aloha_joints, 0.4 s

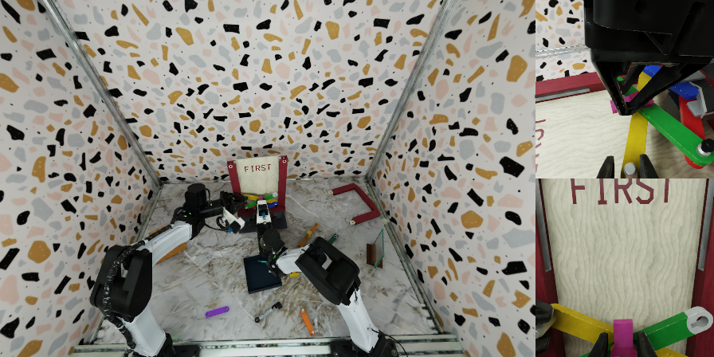R joints 45 125 62 78 38 -9, 452 3 203, 97 10 20, 11 -99 0, 22. L joints -14 106 68 17 48 111, 453 67 216, 43 -88 -22, -2 24 -97, 18. Camera -43 -27 865, 68 0 -73, -2 -100 -2
[-0.236, 1.844, 1.195, 0.294, 0.846, 1.934, 0.19, 0.783, 2.185, 1.091, 1.353, 0.666, -0.154, 0.23]

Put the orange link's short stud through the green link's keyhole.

[-0.236, 1.844, 1.195, 0.294, 0.846, 1.934, 0.19, 0.784, 2.182, 1.088, 1.358, 0.669, -0.154, 0.23]
